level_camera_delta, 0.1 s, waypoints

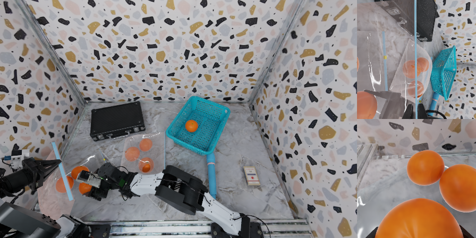R -378 732 222, -92 39 0, 1 2 100, 70. L -443 573 257, 44 49 75, 41 -86 32, 3. Camera 792, 2 77 64, 100 -2 0

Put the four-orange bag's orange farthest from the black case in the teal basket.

R532437532502500504495 L505503505500500501497
